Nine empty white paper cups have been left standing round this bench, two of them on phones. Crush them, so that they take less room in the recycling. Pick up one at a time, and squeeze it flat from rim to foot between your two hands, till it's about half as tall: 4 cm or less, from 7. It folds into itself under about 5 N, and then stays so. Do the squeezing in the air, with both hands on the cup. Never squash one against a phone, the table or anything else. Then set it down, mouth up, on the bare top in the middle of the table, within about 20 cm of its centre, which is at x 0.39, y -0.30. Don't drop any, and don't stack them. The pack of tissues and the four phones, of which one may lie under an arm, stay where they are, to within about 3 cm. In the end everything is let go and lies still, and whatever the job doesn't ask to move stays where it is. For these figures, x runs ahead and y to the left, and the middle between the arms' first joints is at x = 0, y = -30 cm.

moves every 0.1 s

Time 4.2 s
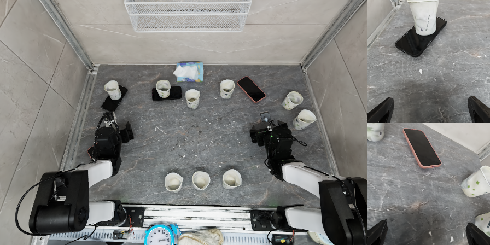C565 R586694343513548587592462507092 L423698344481552583598504520092

R485498505497498501500 L509494499502506499500
R470496510494496503500 L517489498503512498500
R449490520490493505500 L529480496506522496500
R435486526488492507500 L539473496509529495500
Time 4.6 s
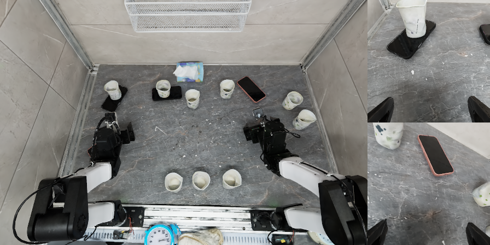C565 R575691347505552585592465516092 L428695343491549587600501510092

R428490526483493507500 L545470496510534494500
R427497522479493507500 L549471495510537494500
R428502519477493507500 L550472493509539494494
R429503517476492507500 L551471492510540494494
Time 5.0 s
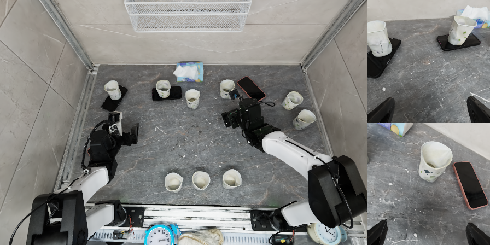C565 R550686359491564577592475531092 L440688342523541588597494478089

R427502515476491507500 L552468492511541493481
R425501514476491507500 L552462494513542493484
R430501510477491506500 L551457495515542493476
R436502507478491506500 L550459493514542493484
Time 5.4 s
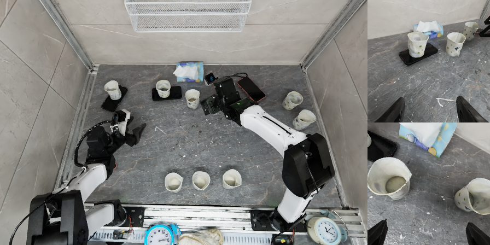C565 R525682370478574563589489545092 L454679340557530577582491443061

R450505501480493504500 L550463490513541493477
R460506498483494503500 L550463488513541492484
R478508492486497501500 L548465487512539493477
R489508489490498500500 L544466486512536493484
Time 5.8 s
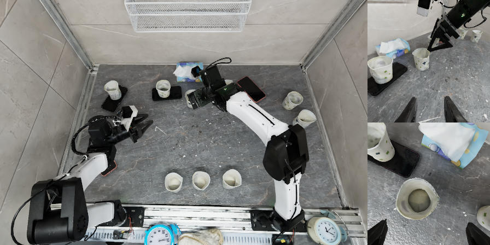C565 R514682373472580553586497550092 L467670338582519554556491418031

R497507489493500500500 L536469487512530494477
R497504493495500500500 L530474488510526495484
R496502496497500501500 L520481491508518497491
R496501497 L511485494506512498500
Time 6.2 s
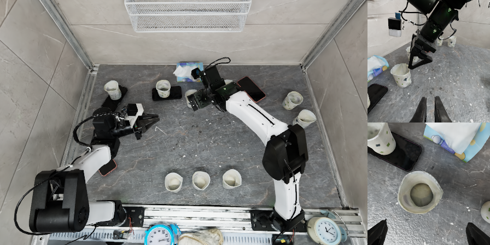C565 R514684371472582549586499550092 L475665335592511537538494408012

R496501498 L506490496505507499500
R496500499 L504492498504505499500
R497500500 L503493499504504499500
L503493499503504499500
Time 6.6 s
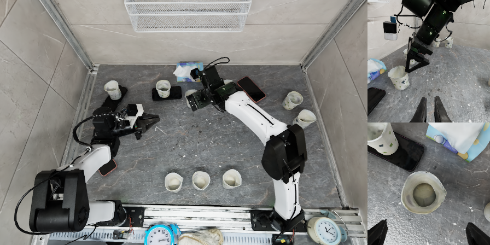C565 R513684370472583549586500551092 L475664335593510534535495406012

L503494500503503499500
L502495500502502500500
L501498500
hold
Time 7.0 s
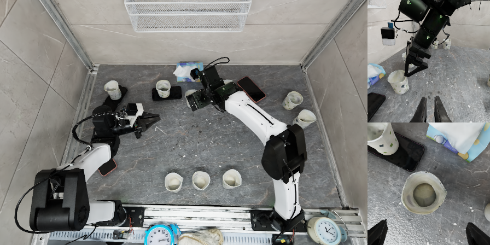C565 R513684370472583548586500551092 L476662335594509532533498405012

hold
L500502499
L500502500
hold
hold
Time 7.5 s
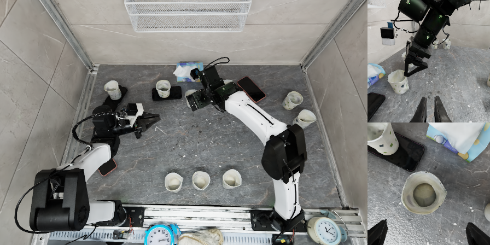C565 R513684370472583548586500551092 L476662335594509532532498405012

hold
hold
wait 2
R498502501
R496504502
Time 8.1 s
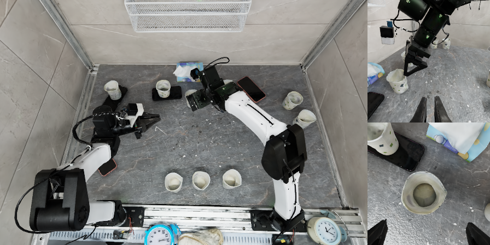C565 R513684370472583548586500551092 L476663335594509532532497405012

R495504503
R493504504
R492503504
R493502503
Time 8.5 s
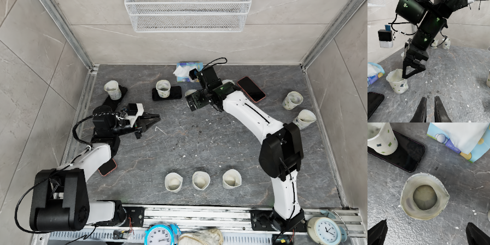C565 R512686371472583548586500551092 L476663335594509532532497405012

R493502503
R493503504
R493502505
R493502505
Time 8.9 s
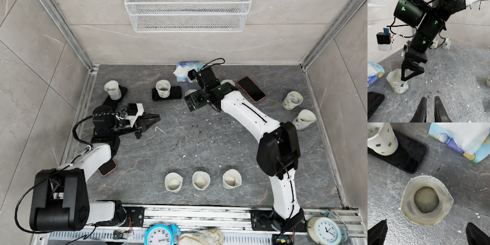C565 R511688372472583547586500551092 L476663335594509532533497406012

R493502506
R494501505
R494502505
R494503506
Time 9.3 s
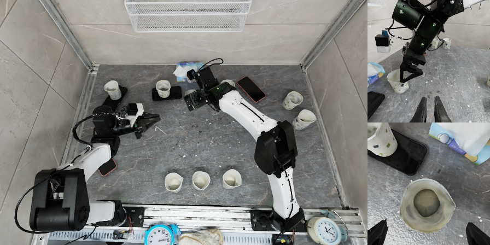C565 R510689373472584547586500551092 L476663335594509532533497406012

R493502506
R493502506
R494503506
R494501506
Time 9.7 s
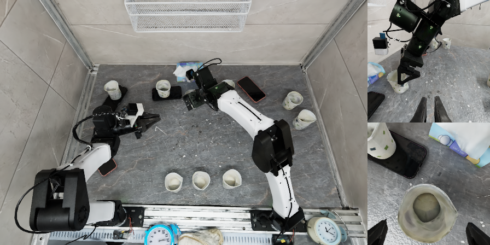C565 R509691375472584547586500551092 L476663335594509532533497406012

R494502506
R494502507
R494502506
R494503505
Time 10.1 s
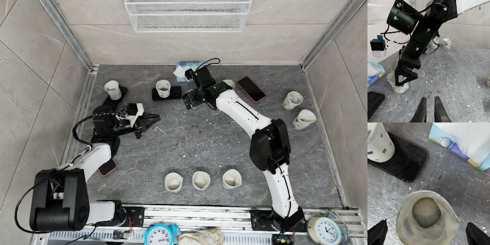C565 R508692377472583548586500551092 L476663335594509532533497406012

R494504505
R494503505
R494503505
R496501503501500500494
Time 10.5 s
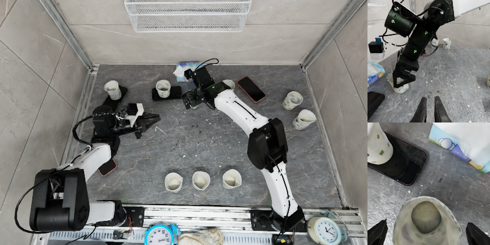C565 R507694378472583548586500551090 L476663335594509532533497406012

R497499502501500500494
R497498501
R497498500
R498499500
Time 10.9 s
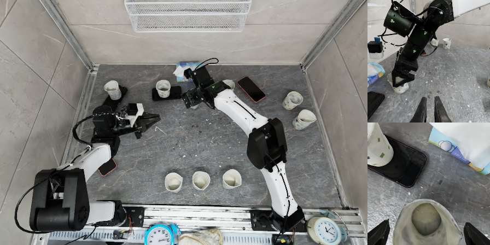C565 R506694379471583548586500551086 L476663335594509532533497406012

hold
R499501500500500500490
R499501500500501500490
R500501500500501500494
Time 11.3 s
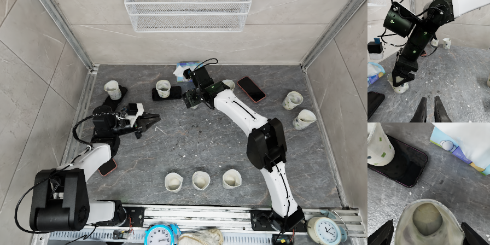C565 R506694378471583548586500551077 L476663335594509532533497406012

hold
hold
hold
R501497501500500500476
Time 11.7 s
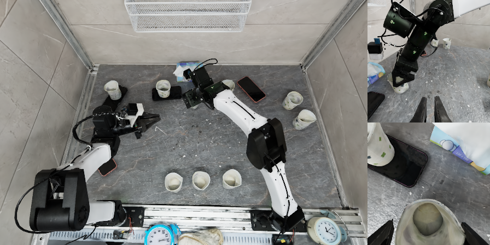C565 R506694378471583548586500551076 L476663335594509532533497406012

R501496501500500500476
R501496501500500500486
R501498500500500500494
R502500499499500499495
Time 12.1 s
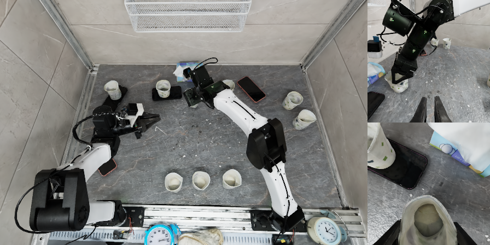C565 R505693379471582549586500551057 L476663335594509532533497406012

R502501498499500499495
R502501499499500499505
hold
hold
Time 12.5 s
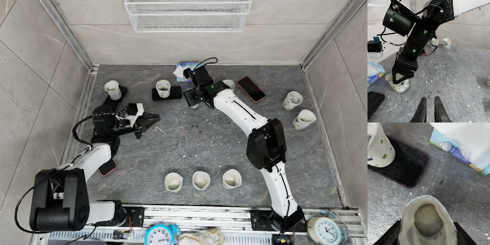C565 R506693378471583548586500551057 L476663335594509532533497406012

hold
hold
hold
R500490500500501503500 L505500499500502499500
R500479499499501505500 L509500499500503499500
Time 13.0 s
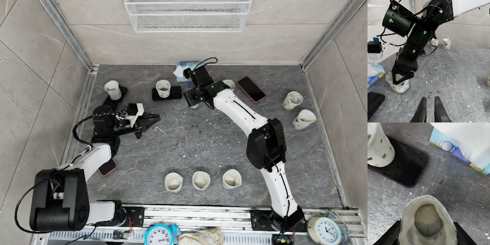C565 R506693378472583548586500551057 L477662335594509532532498405012

R503460493496504513500 L515500499500504499500
R506443487494506521500 L518502501499505498500
R511439475492508530500 L521503503498505498500
R518434467491510536500 L522504505498505498500
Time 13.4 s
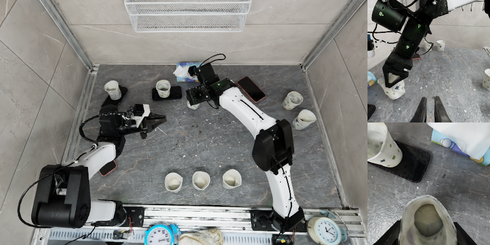C565 R509686373463582543588517544057 L483662333596507525525498403012

R517439464491510540500 L524503505499505497500
R511445466493510543500 L526502505499506497500
R507453466493509544500 L527502505499506497500
R507457465493509544500 L526501506499506497500
